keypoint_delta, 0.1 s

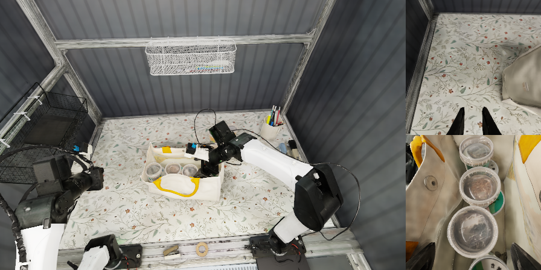R -31 647 376, -72 70 -2, 2 6 100, 80. L -367 563 315, -5 66 75, 100 0 7, 21. Camera 825, -1 76 65, 100 1 0

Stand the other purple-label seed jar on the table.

R490515499496497507496495499 L500500500504500500496500499
